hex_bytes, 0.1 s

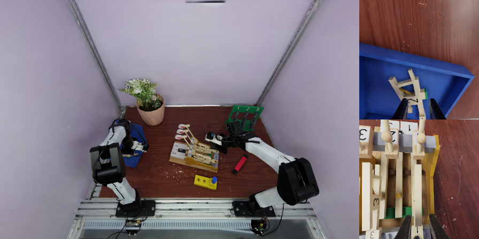R 186 765 433, -60 75 26, 27 -12 96, 20. L -304 815 422, 0 100 -1, -11 -1 -99, 24. Camera 884, -1 77 64, 100 1 0

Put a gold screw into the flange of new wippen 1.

800800800800800800C2A800800800800800800B87
